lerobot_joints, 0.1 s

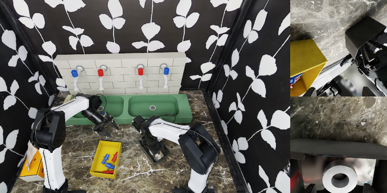R joints 44 100 64 -56 9 96, 230 -125 59, 7 -13 -99, -80 -60 3, 60. L joints -15 117 87 -75 50 -22, 294 94 122, -36 -70 -62, 38 -71 59, 56. Camera -143 -71 889, 67 -1 -74, -1 -100 0
{"right_j1.pos": 43.8, "right_j2.pos": 100.1, "right_j3.pos": 64.3, "right_j4.pos": -56.4, "right_j5.pos": 8.9, "right_j6.pos": 95.5, "right_grip.pos": 63, "left_j1.pos": -15.2, "left_j2.pos": 117.3, "left_j3.pos": 87.4, "left_j4.pos": -75.0, "left_j5.pos": 49.9, "left_j6.pos": -22.2, "left_grip.pos": 59}

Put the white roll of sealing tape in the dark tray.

{"right_j1.pos": 43.9, "right_j2.pos": 94.9, "right_j3.pos": 75.5, "right_j4.pos": -72.1, "right_j5.pos": 9.0, "right_j6.pos": 95.8, "right_grip.pos": 64, "left_j1.pos": -15.2, "left_j2.pos": 117.3, "left_j3.pos": 87.4, "left_j4.pos": -75.0, "left_j5.pos": 49.9, "left_j6.pos": -22.2, "left_grip.pos": 59}
